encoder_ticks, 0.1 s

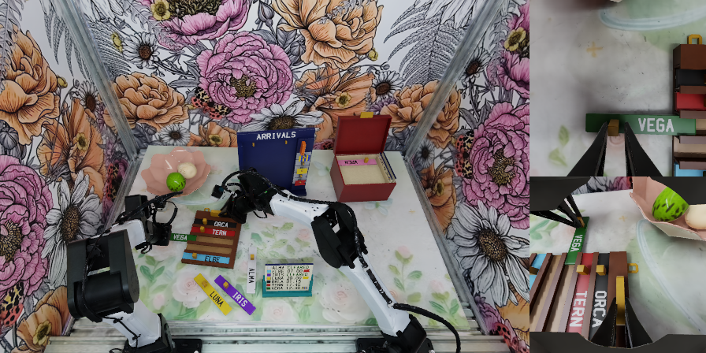R joints 41 149 121 -19 -32 -29, 419 183 33, 9 77 -63, 99 -12 0, 10. L joints 16 93 45 -16 10 20, 339 373 28, 45 -5 -89, -11 -99 -1, 19. Camera -140 58 887, 65 -2 -76, -1 -100 2
2520,3747,3420,1834,1686,1715,10,2234,3112,2557,1865,2161,2278,19

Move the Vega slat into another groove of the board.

2520,3747,3420,1834,1686,1715,0,2177,3095,2534,1882,2165,2215,26
